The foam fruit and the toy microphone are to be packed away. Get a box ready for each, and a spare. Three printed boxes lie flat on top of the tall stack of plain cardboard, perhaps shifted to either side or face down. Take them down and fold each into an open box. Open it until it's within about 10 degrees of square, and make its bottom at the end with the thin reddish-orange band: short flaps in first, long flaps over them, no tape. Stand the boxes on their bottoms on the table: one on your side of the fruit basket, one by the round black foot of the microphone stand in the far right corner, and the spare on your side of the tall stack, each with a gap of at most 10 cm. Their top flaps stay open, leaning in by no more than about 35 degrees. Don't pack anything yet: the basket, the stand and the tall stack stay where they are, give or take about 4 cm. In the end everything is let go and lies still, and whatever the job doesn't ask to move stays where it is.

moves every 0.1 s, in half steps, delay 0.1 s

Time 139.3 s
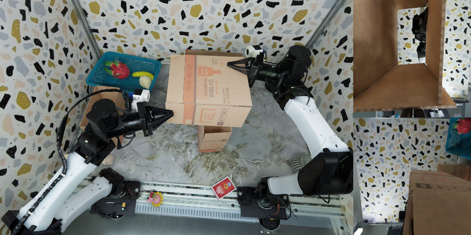C559 R544613373404499529499600501003 L499624330595504530503400503000

L521482550508502492500
L537488537508502492500
L549484514510502492500
L537470500513500490500
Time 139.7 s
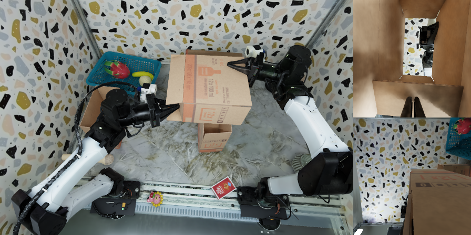C559 R544613373404499529499600501003 L503628340595507530505400506000

L517468499511498491500
R496500502 L479468522510496492500
R496500502 L454470534508498492500
R496500502 L435468547508500492500
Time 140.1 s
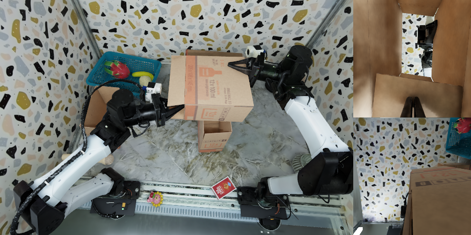C559 R544613373404499528499600501003 L506628342595504531503400504000

L452468526508506492500
L469466524508512494500
L474462532510514494500
L469462550510510494500
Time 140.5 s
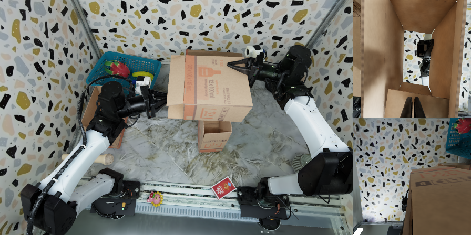C559 R544613373404499529499600501003 L498628351594504533502400505000

L470464562511508495500
L481464562511510495500
L487462566514510496500
L492466542514508496500
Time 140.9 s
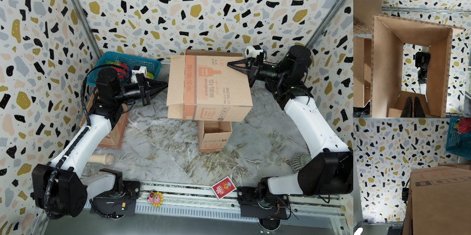C559 R544613373404499529499600501003 L493628364594503533501400507000

L492468544514508496500
L492468553514506496500
L488468574512504497500
L490474554510504498500
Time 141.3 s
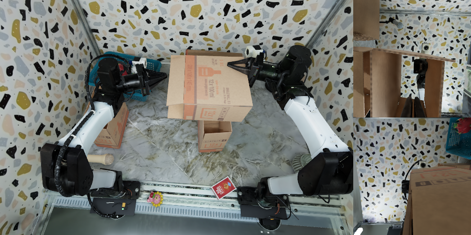C559 R544613373404499529499600501003 L492627372595502531500400505000

L496474552510504498500
L502472556511504500500
L501474575511504500500
L499480555508502499500
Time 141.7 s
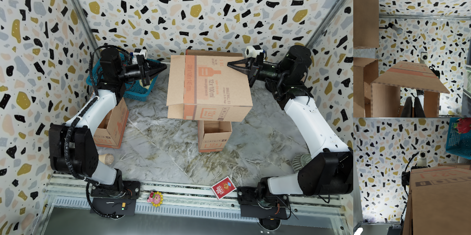C559 R544613373404499529499600501003 L492627385595501530500400504000

L526484530506502500500
L556480509506502500500
L552474506508502499500
L544478475506500500500
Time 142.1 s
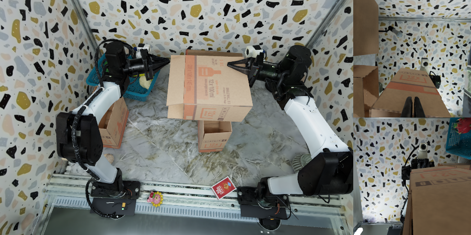C559 R544613373404499529499600501003 L496627391596501529500400503000

L522482450506496498500
L508482451504494498500
L509476433506496498500
L516472424507498497500
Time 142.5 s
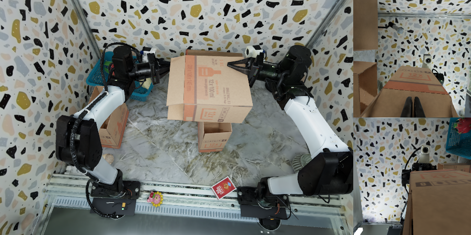C559 R544613373404499529499600501003 L501628385596502529501400504000

L516484424
L535488440
L550490460503496497500
L539494479501494497500
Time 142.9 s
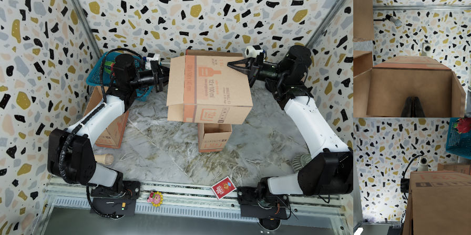C559 R544613373404499529499600501003 L506627374596501527501400501000

L516492491501494497500
L472498490
L444508480
L424514473
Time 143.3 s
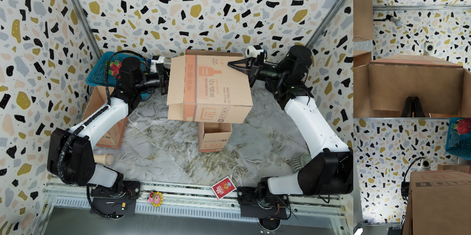C559 R544613373404499529499600501003 L509628374596502529501400502000

L439498478505500496500
L446498470507504495500
L445508467507506497500
L438518465506508498500
